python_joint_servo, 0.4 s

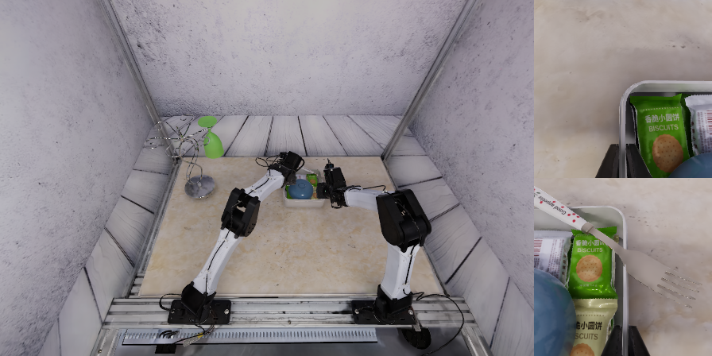R joints 18 115 69 -2 10 15, 491 -180 60, 68 3 -73, 0 -100 -4, 4. L joints -33 150 133 -40 -17 -29, 555 4 59, 61 -4 -79, 0 -100 5, 4. Camera -145 83 882, 65 0 -76, 0 -100 0
right.servo_j([0.316, 2.012, 1.206, -0.034, 0.170, 0.258])
right.gripper.move(0.004)
left.servo_j([-0.577, 2.613, 2.318, -0.694, -0.293, -0.504])
left.gripper.move(0.004)

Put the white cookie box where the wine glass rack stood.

right.servo_j([0.309, 2.000, 1.229, -0.068, 0.168, 0.251])
right.gripper.move(0.020)
left.servo_j([-0.574, 2.553, 2.208, -0.636, -0.288, -0.504])
left.gripper.move(0.020)
